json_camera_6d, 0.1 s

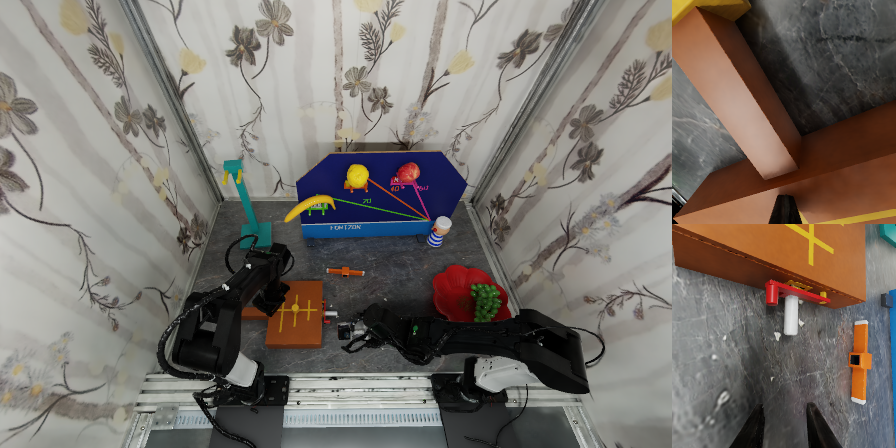R 67 296 838, -51 8 86, -3 -100 7, 27. L -198 269 869, -8 70 71, 48 -59 64, 0. Camera 912, 1 -63 -78
{"right": {"position": [0.067, 0.296, 0.838], "rotation": [-0.862, -0.012, -0.506, -0.029, -0.997, 0.074], "gripper": 0.027}, "left": {"position": [-0.198, 0.269, 0.869], "rotation": [-0.871, -0.394, 0.292, 0.484, -0.591, 0.645], "gripper": 0.000}}

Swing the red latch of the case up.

{"right": {"position": [0.041, 0.299, 0.836], "rotation": [-0.806, -0.043, -0.590, -0.001, -0.997, 0.075], "gripper": 0.027}, "left": {"position": [-0.201, 0.290, 0.889], "rotation": [-0.871, -0.392, 0.296, 0.483, -0.571, 0.664], "gripper": 0.000}}
